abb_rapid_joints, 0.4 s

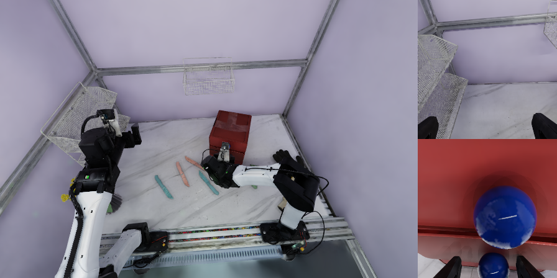R joints 54 100 55 -5 59 45, 342 -79 128, 88 -24 -41, -26 -97 0, 52. L joints 2 53 65 -24 -3 3, 325 321 395, 97 8 -21, 7 -100 -7, 90. Camera -126 19 847, 63 -3 -78, -7 -100 -2
T_ROB_R: MoveAbsJ [53.7,99.5,54.8,-4.6,58.6,45.2], vmax, fine, tool0;
T_ROB_R: g_MoveTo 52.4;
T_ROB_L: MoveAbsJ [2.3,52.7,64.6,-23.8,-3.4,3.4], vmax, fine, tool0;
T_ROB_L: g_MoveTo 90.2;

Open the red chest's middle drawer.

T_ROB_R: MoveAbsJ [52.8,100.6,53.4,-2.6,57.0,43.8], vmax, fine, tool0;
T_ROB_R: g_MoveTo 12.3;
